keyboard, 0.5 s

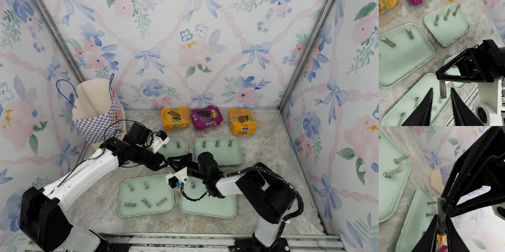R -105 724 416, -90 13 42, 2 -94 33, 16. L -132 702 396, 52 83 22, 74 -31 -59, 32. Camera 878, -3 76 64, 100 3 0

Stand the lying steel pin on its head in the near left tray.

R> k35 e5 j16 x16 L> d7 r10 w16
